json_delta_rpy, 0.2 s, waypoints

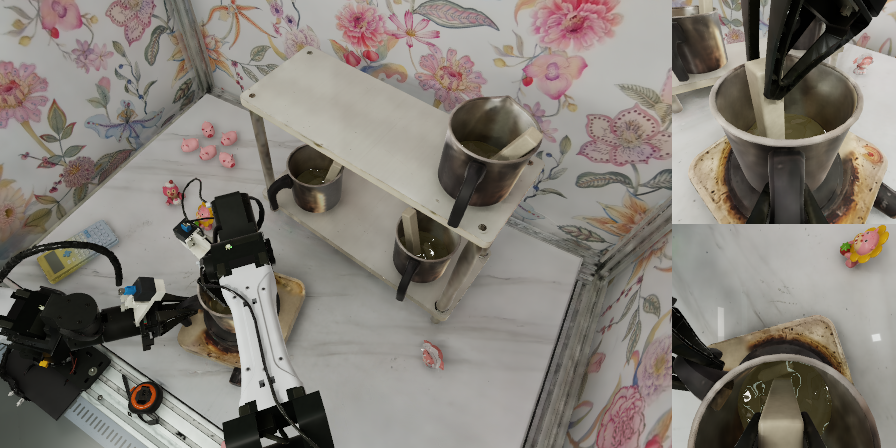R 247 54 170, 2 52 -86, 100 -7 -2, 23. L 180 88 127, 76 -58 -30, -61 -79 -1, 18. Camera 51 -301 880, 47 28 -84, 51 -86 0

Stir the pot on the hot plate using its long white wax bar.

{"right": {"position": {"x": 28.7, "y": -2.8, "z": 2.9}, "rotation": {"roll": 1.8, "pitch": -0.2, "yaw": 13.0}, "grip": 0.00}, "left": {"position": {"x": -1.1, "y": -1.6, "z": 0.3}, "rotation": {"roll": -0.7, "pitch": 0.0, "yaw": -0.4}, "grip": 0.00}}
